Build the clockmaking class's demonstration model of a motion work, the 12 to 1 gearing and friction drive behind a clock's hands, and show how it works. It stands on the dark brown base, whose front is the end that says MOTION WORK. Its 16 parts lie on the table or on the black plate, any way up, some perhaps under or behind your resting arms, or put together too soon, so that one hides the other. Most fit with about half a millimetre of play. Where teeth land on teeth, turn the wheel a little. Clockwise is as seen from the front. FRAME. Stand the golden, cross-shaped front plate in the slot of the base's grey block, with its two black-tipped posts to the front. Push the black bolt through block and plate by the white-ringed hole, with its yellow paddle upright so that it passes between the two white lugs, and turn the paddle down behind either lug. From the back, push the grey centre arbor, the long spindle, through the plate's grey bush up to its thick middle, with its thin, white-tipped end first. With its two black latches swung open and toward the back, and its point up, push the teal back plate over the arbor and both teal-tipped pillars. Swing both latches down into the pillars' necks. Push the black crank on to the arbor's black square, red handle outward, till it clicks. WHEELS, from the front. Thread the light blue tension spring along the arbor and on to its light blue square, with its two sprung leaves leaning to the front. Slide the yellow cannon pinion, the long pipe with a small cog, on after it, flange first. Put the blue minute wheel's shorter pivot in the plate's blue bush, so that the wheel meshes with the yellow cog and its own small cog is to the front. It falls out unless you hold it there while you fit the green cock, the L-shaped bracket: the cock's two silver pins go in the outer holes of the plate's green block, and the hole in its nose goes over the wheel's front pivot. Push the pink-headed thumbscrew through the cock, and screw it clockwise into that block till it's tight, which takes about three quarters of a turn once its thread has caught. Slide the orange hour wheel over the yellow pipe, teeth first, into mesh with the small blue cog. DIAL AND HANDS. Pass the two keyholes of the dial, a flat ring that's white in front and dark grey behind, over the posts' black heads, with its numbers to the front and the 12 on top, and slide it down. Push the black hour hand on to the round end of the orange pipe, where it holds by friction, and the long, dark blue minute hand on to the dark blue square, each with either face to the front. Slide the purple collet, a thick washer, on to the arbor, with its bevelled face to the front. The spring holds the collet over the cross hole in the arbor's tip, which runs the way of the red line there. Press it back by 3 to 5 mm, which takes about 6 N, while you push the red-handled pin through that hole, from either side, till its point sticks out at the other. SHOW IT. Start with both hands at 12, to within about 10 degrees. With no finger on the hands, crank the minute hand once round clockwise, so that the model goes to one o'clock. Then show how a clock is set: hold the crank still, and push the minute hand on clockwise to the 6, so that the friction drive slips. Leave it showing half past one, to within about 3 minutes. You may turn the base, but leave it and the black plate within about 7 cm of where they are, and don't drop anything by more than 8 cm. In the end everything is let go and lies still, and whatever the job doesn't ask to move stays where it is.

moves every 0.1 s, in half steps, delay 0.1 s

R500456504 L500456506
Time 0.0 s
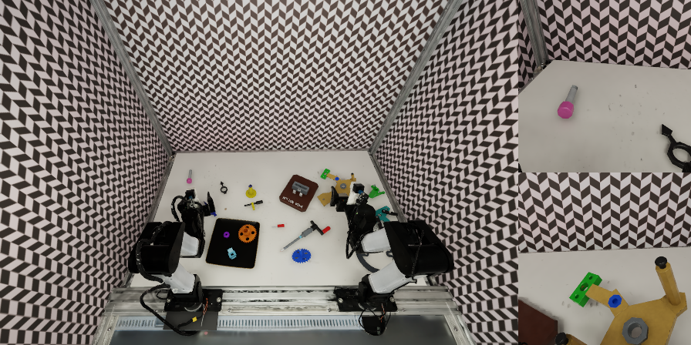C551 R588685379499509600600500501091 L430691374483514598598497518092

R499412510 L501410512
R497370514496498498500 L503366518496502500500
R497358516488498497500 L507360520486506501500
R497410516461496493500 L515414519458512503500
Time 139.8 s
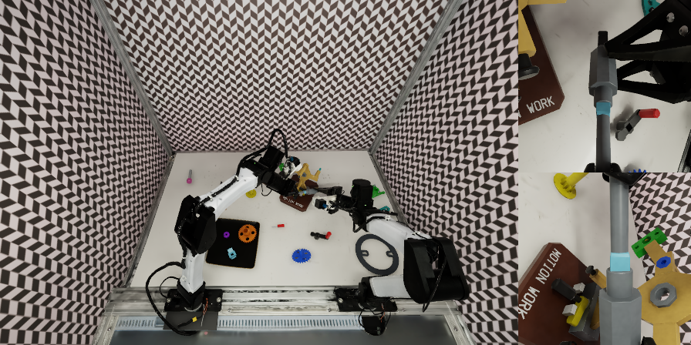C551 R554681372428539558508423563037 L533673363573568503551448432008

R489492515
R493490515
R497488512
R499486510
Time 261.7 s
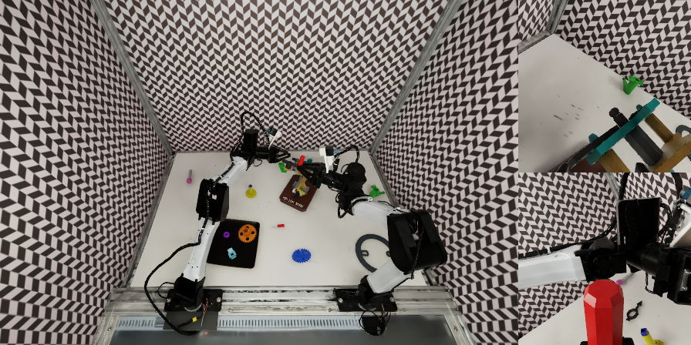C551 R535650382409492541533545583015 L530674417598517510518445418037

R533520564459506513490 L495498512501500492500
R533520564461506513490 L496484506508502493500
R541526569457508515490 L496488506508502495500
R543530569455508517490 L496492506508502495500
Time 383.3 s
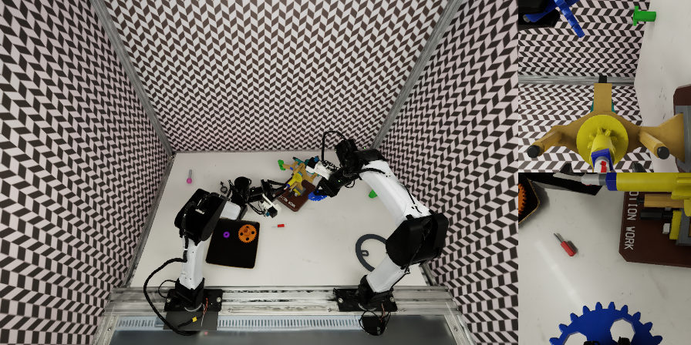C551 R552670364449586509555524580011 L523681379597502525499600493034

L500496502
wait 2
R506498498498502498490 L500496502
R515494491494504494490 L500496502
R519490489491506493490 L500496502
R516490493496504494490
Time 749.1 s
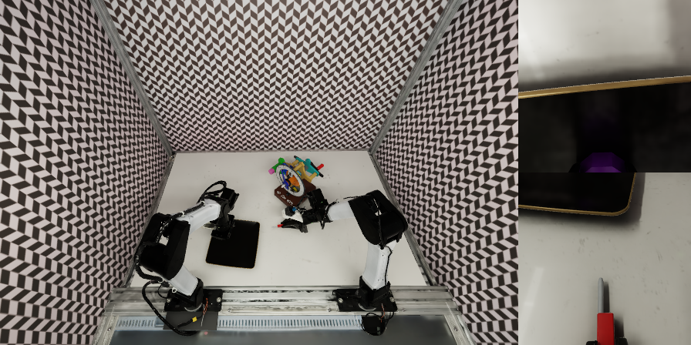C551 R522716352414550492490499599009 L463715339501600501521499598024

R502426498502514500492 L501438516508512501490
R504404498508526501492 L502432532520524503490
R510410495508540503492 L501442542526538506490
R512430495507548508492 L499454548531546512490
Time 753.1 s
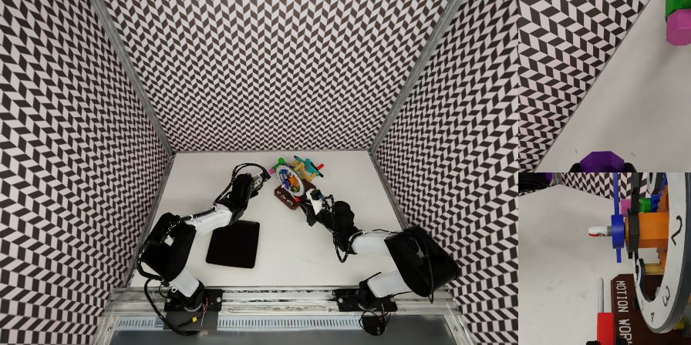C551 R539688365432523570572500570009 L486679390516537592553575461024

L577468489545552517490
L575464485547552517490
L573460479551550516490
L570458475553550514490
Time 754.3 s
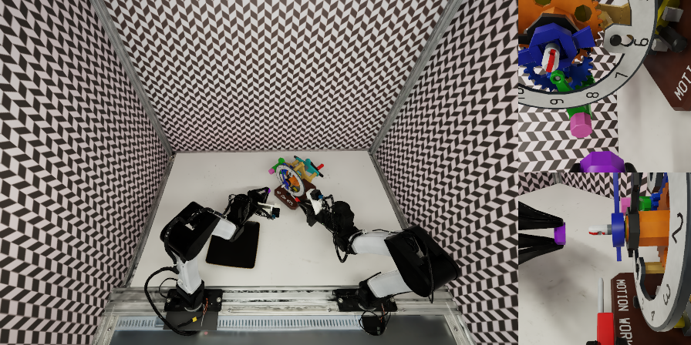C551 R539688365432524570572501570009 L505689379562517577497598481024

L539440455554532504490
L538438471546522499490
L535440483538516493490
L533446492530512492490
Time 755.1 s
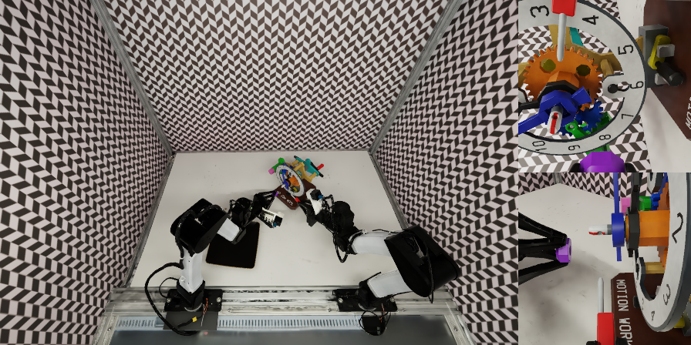C551 R539688365432524570572501570009 L512688377571509570489599498024

L526446496523508490490
L522446494521506488490
L516446493521506488490
L516448493519506489490
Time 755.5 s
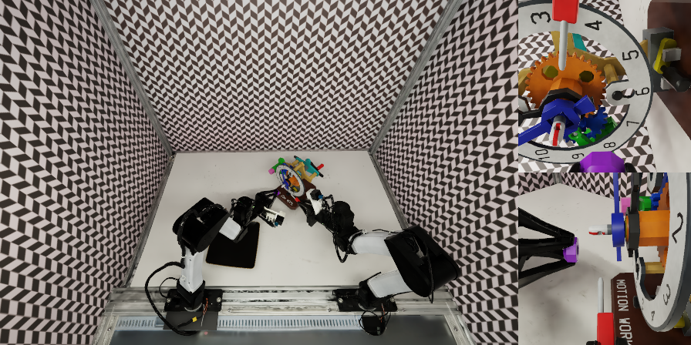C551 R539688365432524570572501570009 L514688378572509569488599500024

L514448493519506489490
L514448493519506489490
L512450493519504489490
L508458495515502491490
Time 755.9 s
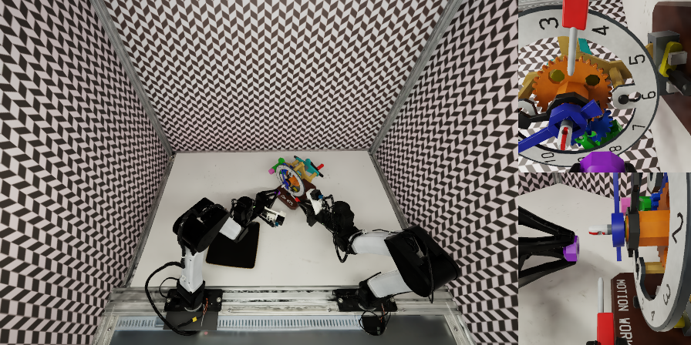C551 R539688365432524570572501570009 L515686377573505568490599503024

L504466498511502491490
L500478500508500493490
L500486500506500496490
L498494502
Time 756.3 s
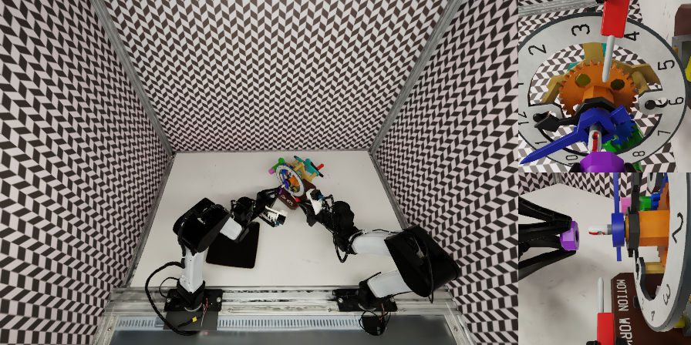C551 R539688365432524570572501570009 L516681377574499568493599509024

hold
L498506502
L498506502
L500506500
L500506500
L500506500
L498506502
L500506500
L500504500
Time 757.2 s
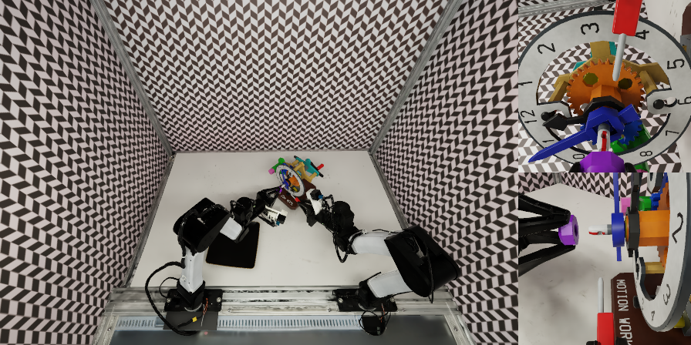C551 R539688365432524570572501570009 L516681377574498568494599509024

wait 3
L502504502
L504504504498500502490
L506504506
L507504508
L507506508
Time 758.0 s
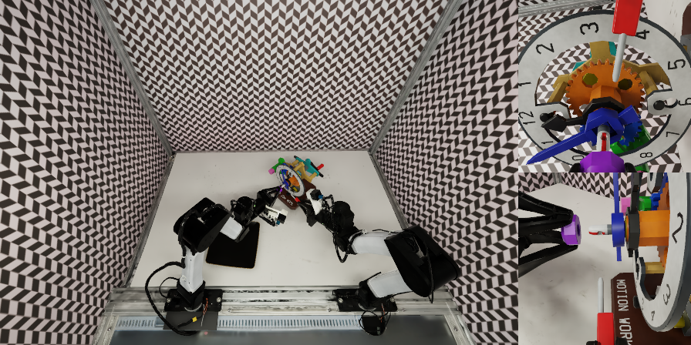C551 R539688365432524570572501570009 L516681378574498568494599509024

L507506508
L506506506496500504490
L508506505
L508504505
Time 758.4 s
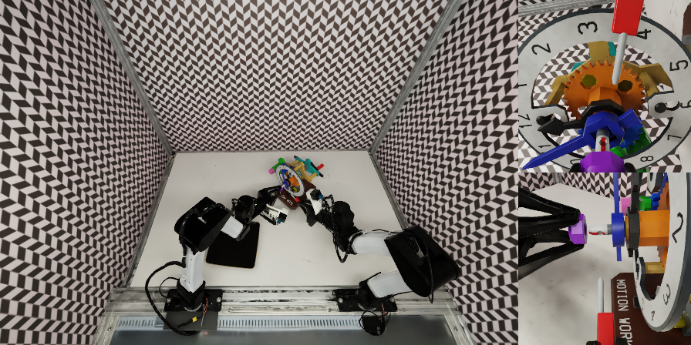C551 R539688365432524570572501570009 L517681379574499568493599508024

L508502505
L508502505
L508504505
L510506505
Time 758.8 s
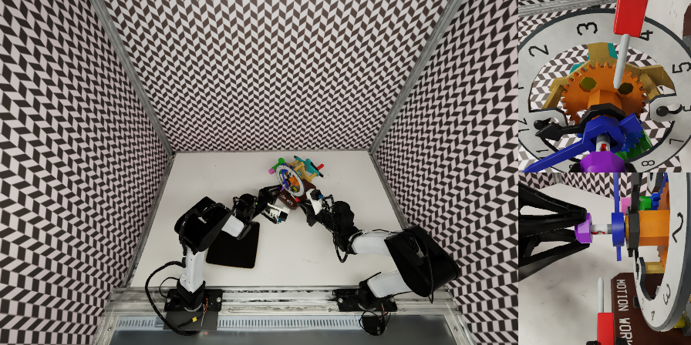C551 R539688365432524570572501570009 L518681380574500567493599508024

L508506505
L508504505500500504490
L508504505
L509504507
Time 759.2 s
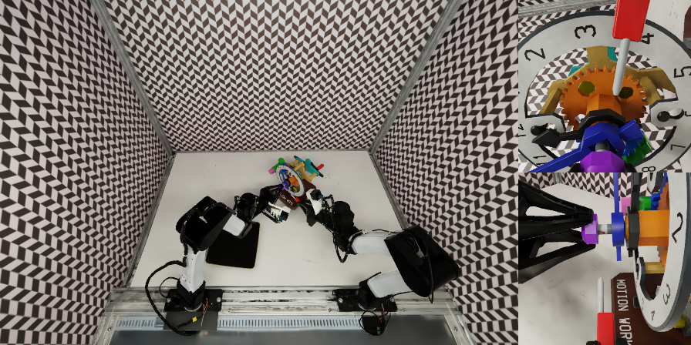C551 R539688365432524570572501570009 L519681380574500567493599508024

L509502507
L506502504
L504502502
L504504502
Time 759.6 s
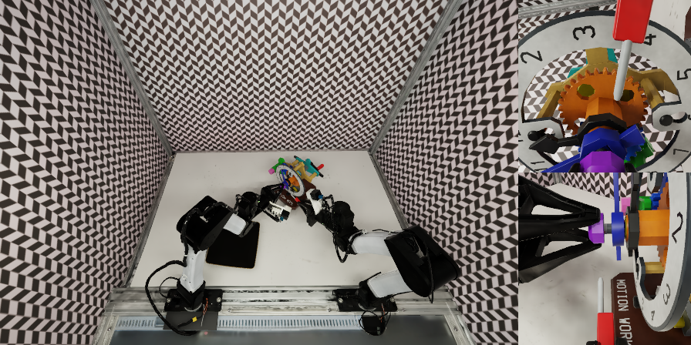C551 R539688365432524570572501570009 L520681381574500567492599508024

L504504500
L504502500
hold
hold
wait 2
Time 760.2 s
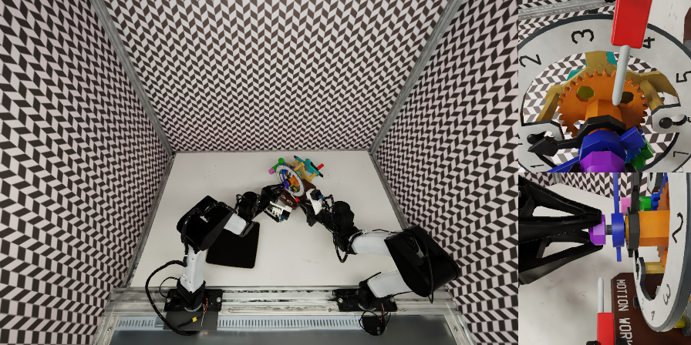C551 R539688365432524570572501570009 L521681381574501567492599508024

R498498504 L502502502
R496498506498500500492 L502502506
R493496509 L504504506
R491494513 L506504506
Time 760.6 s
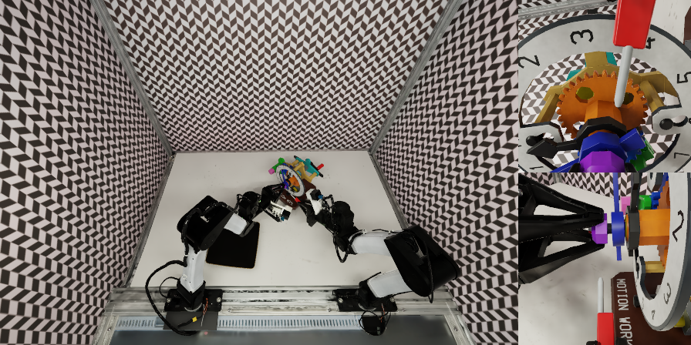C551 R539689365432524570572501570009 L521681382574501567491599508024

R489488517 L506502506
R487482519500500502492 L506500504
R487480519 L504498504
R487482519 L504498504
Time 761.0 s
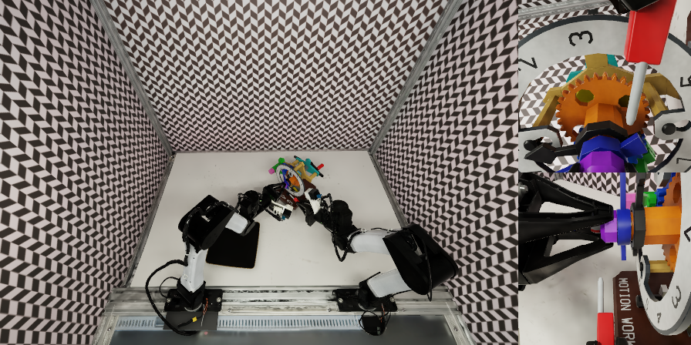C551 R538688366432525569571501570009 L522681382574501567492599509024

R489484519 L506498504
R489486521498500504492 L506496504
R489484521 L508494503
R489482521 L510494503
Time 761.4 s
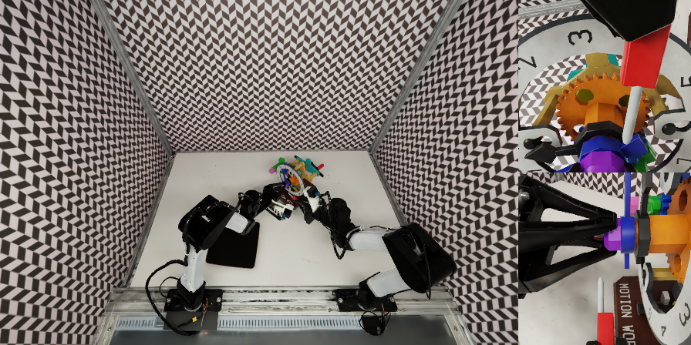C551 R536688368432526568571502570009 L522681383574501567491599508024

R489480519 L510490505
R487480519 L512488505
R489482517 L510488503
R493486513 L508488501
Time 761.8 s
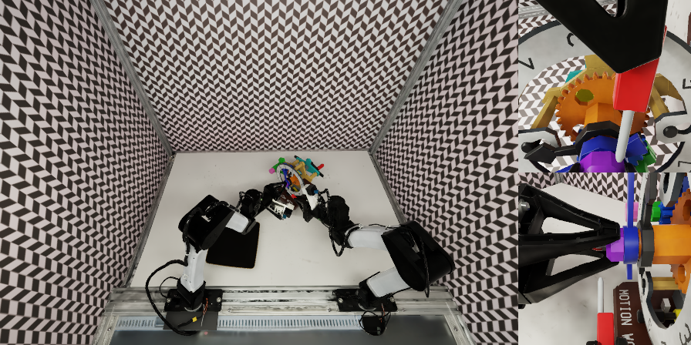C551 R535687369431525568571502571009 L523680383574502567491599508024

R497488510 L508488501
R497488510 L506488502
R497488510 L506488500
R497486510 L506488500
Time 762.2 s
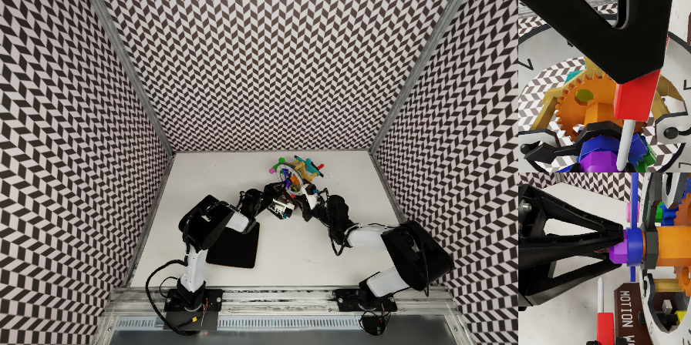C551 R535687369431526568571502571009 L523680384574502567491599507024

R497488508 L506488500
R498492506 L506490500
R500498502 L506490500
L506490500
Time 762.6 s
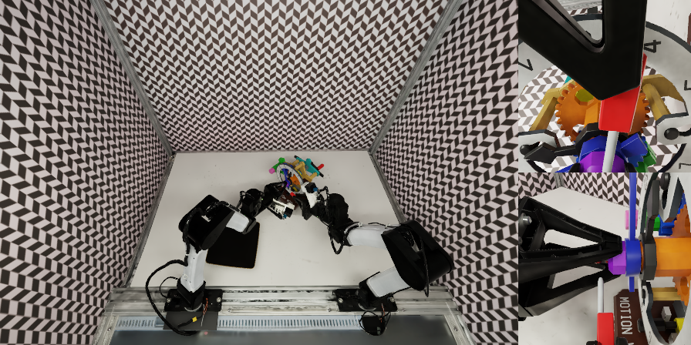C551 R534685370431525568571503570009 L523680384574502567491599507024

L506490500
L506490500
L506490500
R500500502 L506490500
R498498504 L504490500
R496498506 L504490500
R496496506 L506490500
R496498506 L506490500
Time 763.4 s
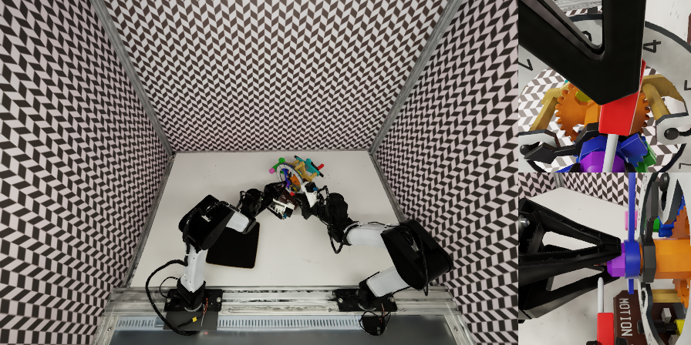C551 R534685371431525568571503570009 L523680384574502567491599507024

R496498504 L504490500
R496500504 L506490500
R496500504 L504490500
R496500504 L504490500
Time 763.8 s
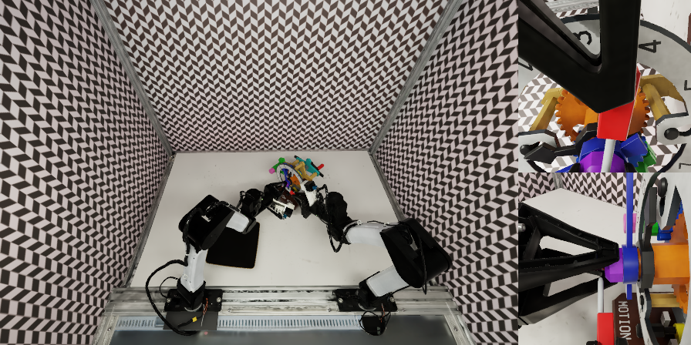C551 R534685372431525568571503570009 L523680384574502567491599507024

R496498504 L506490500
R496498502 L506490500
L506490500
L506490500
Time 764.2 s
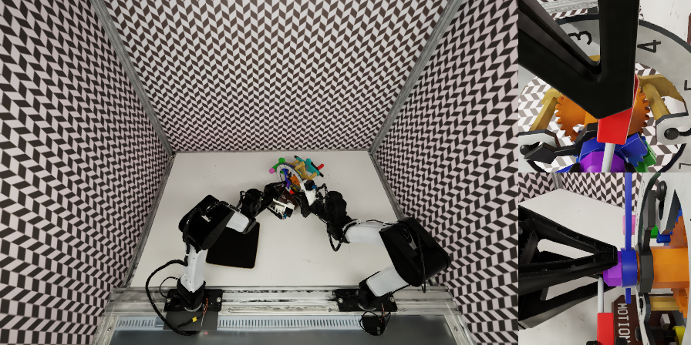C551 R534685373431524569571503570009 L523680384574502567491599507024

L506490500
L506490500
L506490500
L506490500
L504490500
L506490500
L506490500
L504490500
L506490500
L506490500
R498498502 L506490500
R498498504 L506490500
R496498504 L504490500
R496498504 L506490500
R496500504 L506490500
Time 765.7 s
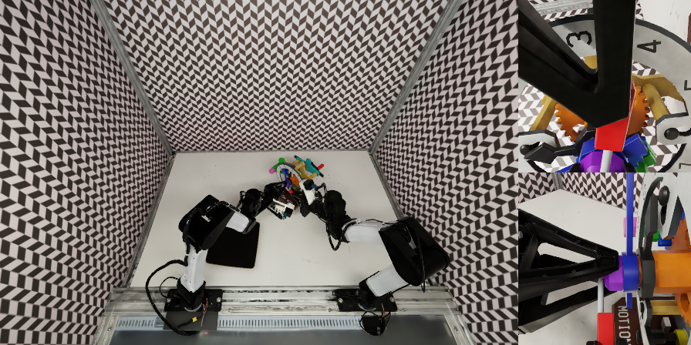C551 R533684373431524568571503570009 L523680384574502567491599507024

R496500504 L504490500
R496500504 L506490500
R496498504 L506490500
R496498506 L504490500
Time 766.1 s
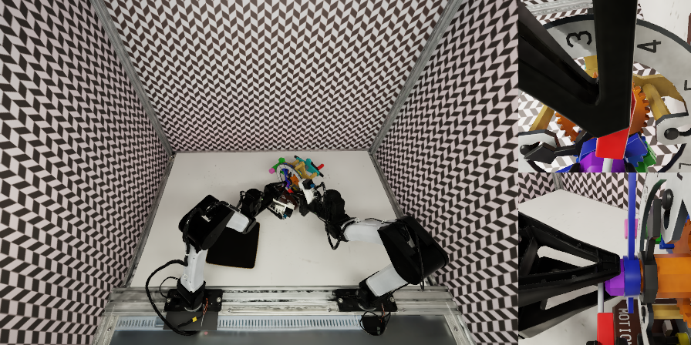C551 R532684374431525568571503571009 L523680384574502567491599507024

R496498506 L504490500
R496498506 L506490500
R496498506 L504490500
R498498504 L506490500
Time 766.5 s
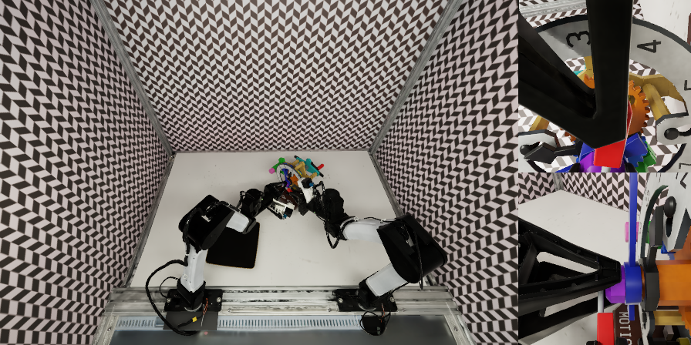C551 R531684375431525568571503571009 L523680384574502567491599507024

L506490500
L506490500
L506490500
L504490500
L504490500
L506490500
L506490500
L504490500
L506490500
L504490500
L506490500
L506490500
R500500502 L506490500
R498500502 L506490500
R496498504 L506490500
R496498506 L506490500
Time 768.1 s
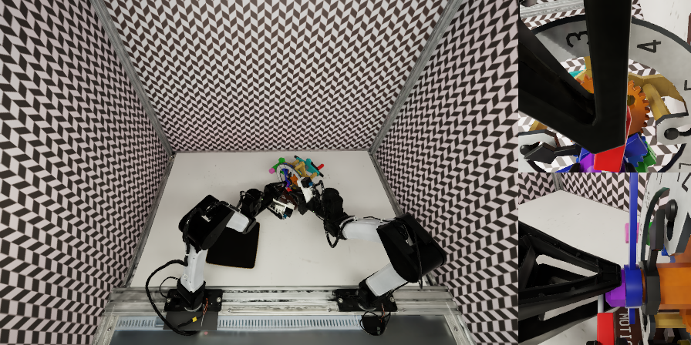C551 R531684375431525568571503570009 L523680384574502567491599507024

R496498506 L506490500
R494498506 L504490500
R496498504 L504490500
R498498504 L506490500
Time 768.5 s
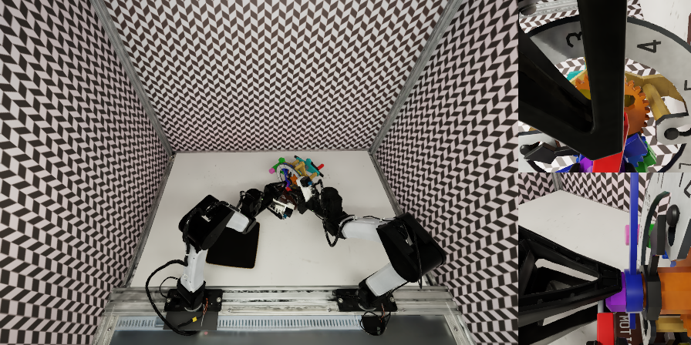C551 R530684376431525568571503570009 L523680384574502567491599507024

L504490500
L504490500
L504490500
L504490500
L504490500
L504490500
L504490500
L504490500
L504490500
L504490500
L504490500
L502494500
L500500500500500500490
L500502500
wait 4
L500502500500500500517
L500502500500500500517
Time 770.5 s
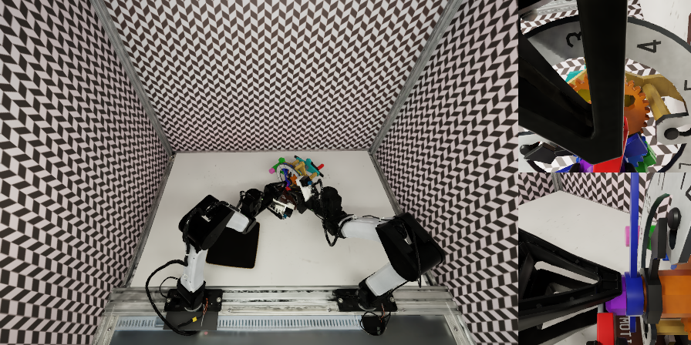C551 R530683376431525568571503570009 L523680384574502567491599507025

L500502500500500500516
L494506498
L492508501
L492508499
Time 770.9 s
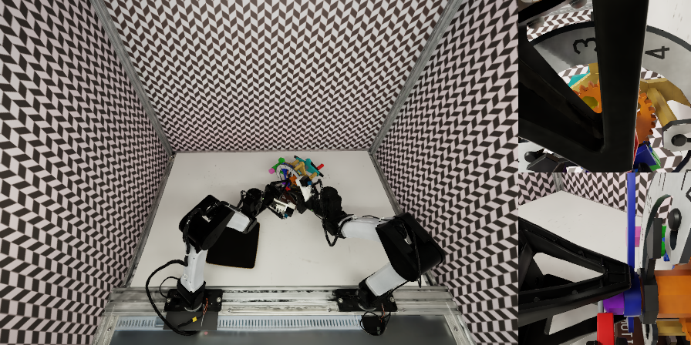C551 R530683376431525568571503571009 L524680384574502567491599508041

L494508498
L494508498
L496508496
L496506496
L498504498
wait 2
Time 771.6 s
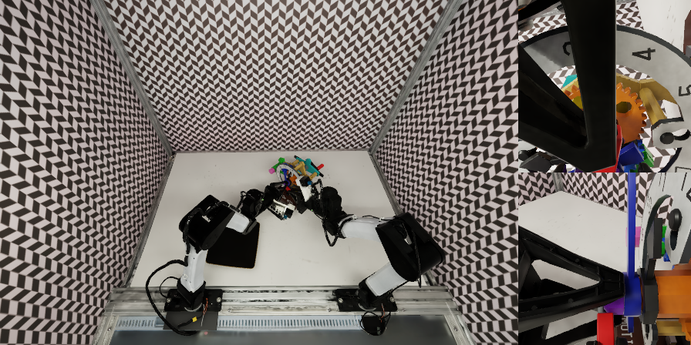C551 R530683376431525568571503571009 L524681383574503567490599507041

hold
hold
hold
hold
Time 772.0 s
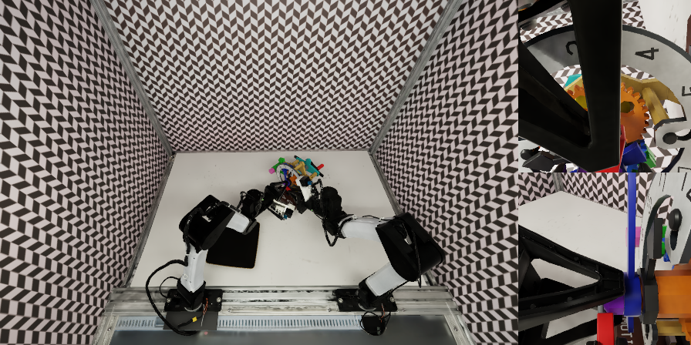C551 R530683376431525568571503571009 L524681383574502567491599507041

R500500500500500500514
R500500500500500500512
R500500500500500500510
hold
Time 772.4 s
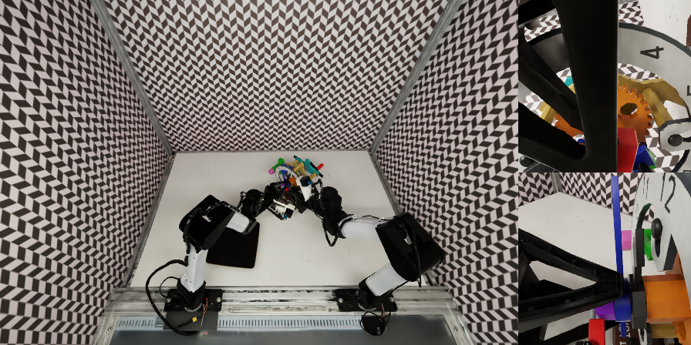C551 R530683376431524569571503570020 L524681383574502567491599507041

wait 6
R516494475
R535488453
R540486445
R539462449494502506500
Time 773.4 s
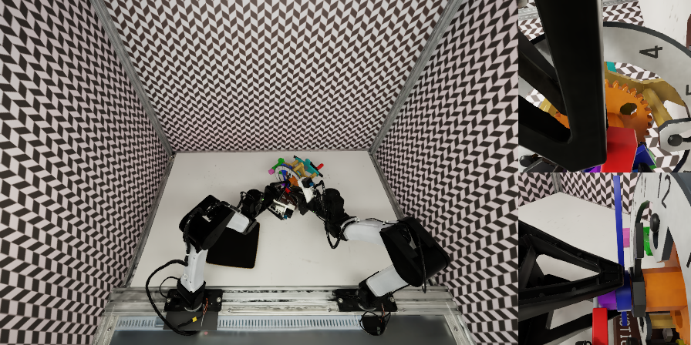C551 R534681372432523570572502569020 L524681383574502567491599507041

R529450456489502511500
R523452458483502511500
R515450463477502516500 L489496493
R508456471473502516500 L479494485502500498500
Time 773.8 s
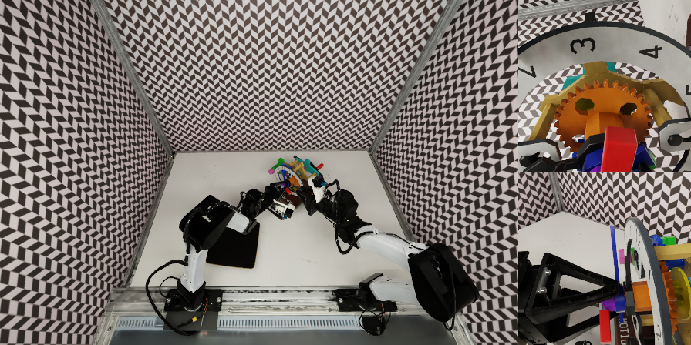C551 R537669367432518571573507568020 L524681383574502567490599507041

R503454480475502516500 L475490480
R501454482479500514500 L475474484506500496500
R501472484483500509500 L481468487506500496500
R503480488481500509500 L479468487502500494500
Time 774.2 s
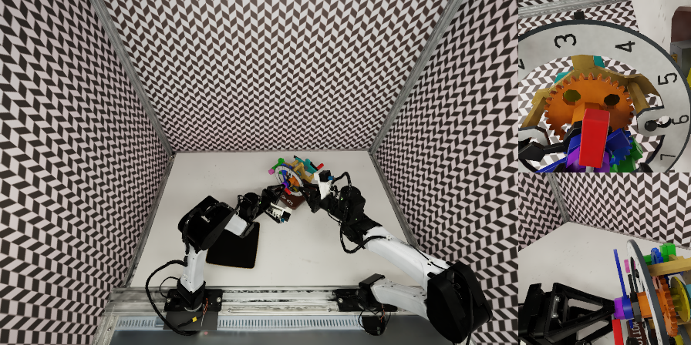C551 R538660365432518571574518565020 L520684380573504568489599505041

R503484492479502510500 L481464483497500492500
R504478494481502509500 L481460481495500490500
R502472494485500509500 L483460483493500488500
R504474494487500509500 L483472487491500491500
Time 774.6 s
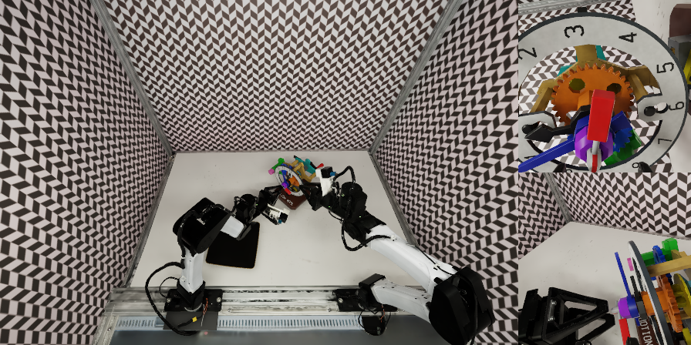C551 R538658365433522571574526562020 L517681378573503568491600505041

R506478494486500507500 L483482487489500493500
R506480494486500507500 L483486487487502493500
R503478492488500507500 L485484487487502493500
R503480490492500507500 L489482491492502495500
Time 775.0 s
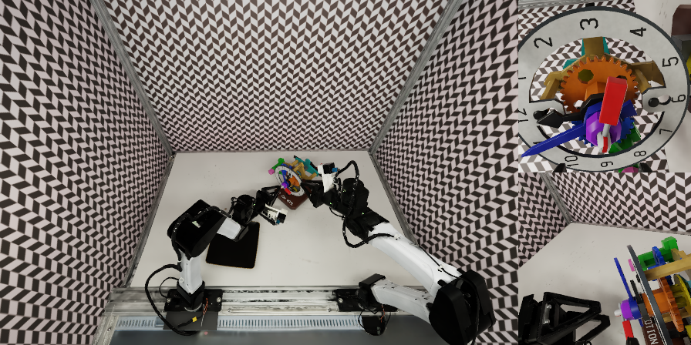C551 R539656366433524570574532559020 L515681377573505569493600500041

R501486490496498504500 L495484492494502496500
R501488490 L500488494496502496500
R501490492 L500488494
R501488492 L500488494
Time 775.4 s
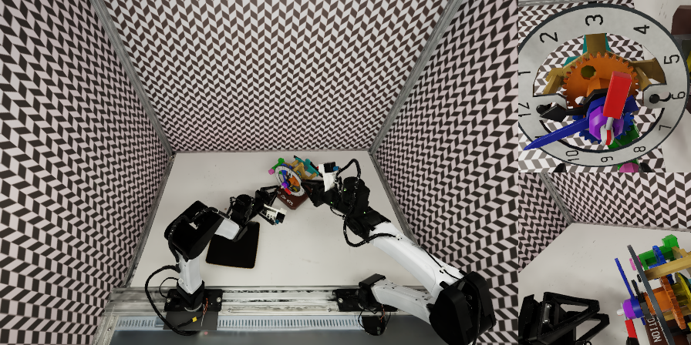C551 R539656365433524570574534559020 L514680377573505569494600499041

R501488492 L500488494
R500488494 L500488494
R500490496 L500490496
R500494500 L500496498
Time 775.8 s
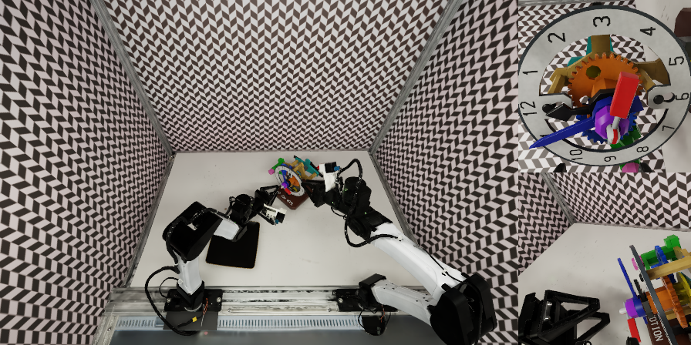C551 R539654365432524570573534559020 L514679376573505568496600498041

R500500500
hold
hold
hold
